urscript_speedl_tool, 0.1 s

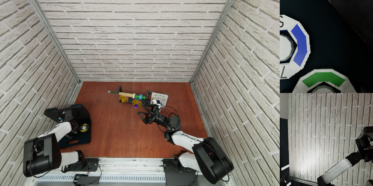R 10 586 349, -89 -29 35, -29 96 5, 92. L -485 846 336, -42 88 22, 46 -1 89, 77. Camera 881, 0 78 63, 100 0 0

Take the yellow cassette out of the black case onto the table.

speedl(in_tool([0.000, 0.000, 0.000, 0.00, 0.00, 0.00]), a=5) # right
rq_move(0) # right
speedl(in_tool([0.005, -0.014, -0.032, 0.08, -0.06, 0.06]), a=5) # left
rq_move(47) # left
